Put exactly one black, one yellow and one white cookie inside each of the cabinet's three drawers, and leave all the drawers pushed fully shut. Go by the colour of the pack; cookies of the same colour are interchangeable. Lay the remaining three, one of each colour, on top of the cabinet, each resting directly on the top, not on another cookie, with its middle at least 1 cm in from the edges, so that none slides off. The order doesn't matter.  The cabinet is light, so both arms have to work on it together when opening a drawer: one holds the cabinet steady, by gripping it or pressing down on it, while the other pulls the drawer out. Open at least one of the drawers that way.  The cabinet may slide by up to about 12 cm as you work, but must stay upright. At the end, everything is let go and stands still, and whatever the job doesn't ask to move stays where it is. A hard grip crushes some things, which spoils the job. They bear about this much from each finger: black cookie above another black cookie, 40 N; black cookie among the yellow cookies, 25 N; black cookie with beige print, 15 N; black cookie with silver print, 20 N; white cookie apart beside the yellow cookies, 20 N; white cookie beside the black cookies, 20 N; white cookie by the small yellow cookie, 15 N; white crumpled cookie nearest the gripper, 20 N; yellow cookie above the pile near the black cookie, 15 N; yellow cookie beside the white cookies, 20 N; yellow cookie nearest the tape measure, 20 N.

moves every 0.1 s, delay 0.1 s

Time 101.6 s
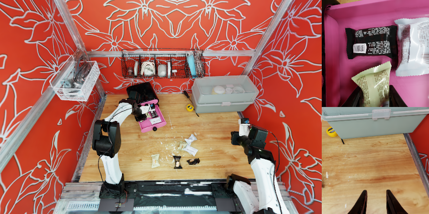C550 R606679348508564577600499490031 L469696390531590532535520408037

L500498500500500500531
L500499500500500500517
hold
hold
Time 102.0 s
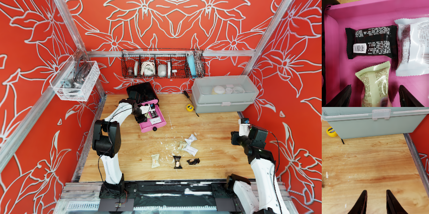C550 R606679348508564577600499490031 L469696390531590532535520408068

hold
L494479495
L488459491500499501500
L491444487502481501500
L498436485505464501500
L510445477507446499500
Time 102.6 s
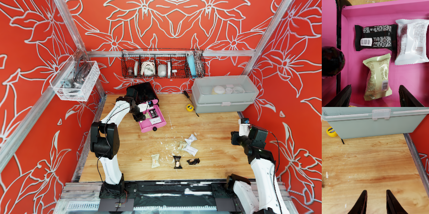C550 R606679348508564577600499490031 L467681386524589540551523417068

L520459473507434497500
L523477469509430492500
L519485472513427489500
L514493473521429483500
